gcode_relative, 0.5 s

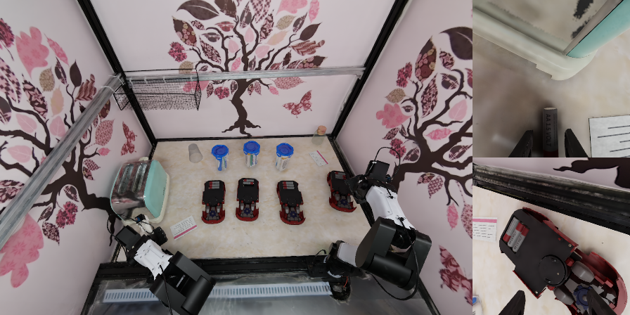R 271 -457 131, 50 -28 -82, -85 -33 -40, 55. L 148 402 21, 58 10 -81, 46 -86 22, 30. Camera -150 49 860, 65 0 -76, -3 -100 -3

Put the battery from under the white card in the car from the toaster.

T1 G91 G1 X0.0 Y0.0 Z0.0 A0.0 B0.0 C0.0 S55.1
T2 G91 G1 X-0.7 Y-1.3 Z-2.9 A-0.3 B0.2 C0.0 S0.0
